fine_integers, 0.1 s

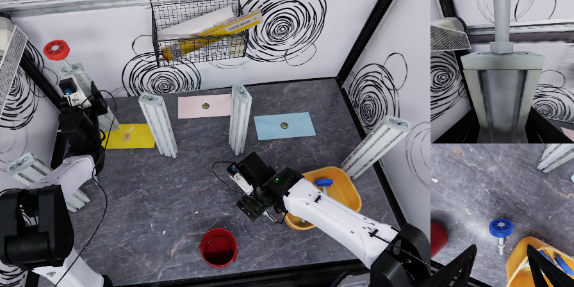R 270 -107 97, 25 8 -96, 71 -69 13, 80. L 551 396 273, 95 30 6, 30 -95 2, 61. Camera 15 4 865, 50 1 -87, -1 -100 -1
27031,-10670,9689,28352,12173,4163,8014,55129,39646,27256,-19912,-3269,-21203,6073

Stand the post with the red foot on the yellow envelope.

27025,-10661,9689,28352,12173,4163,7976,54982,40060,27908,-18679,-3277,-22116,3861
